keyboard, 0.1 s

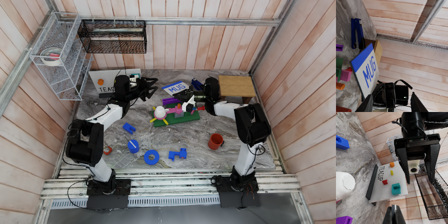R 50 746 573, -99 7 8, -4 -94 33, 5. L -49 700 609, 79 15 59, 4 -98 21, 46. Camera 950, 2 84 54, 100 -2 0

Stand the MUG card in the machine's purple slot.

R> a2 s1 x5 L> x1
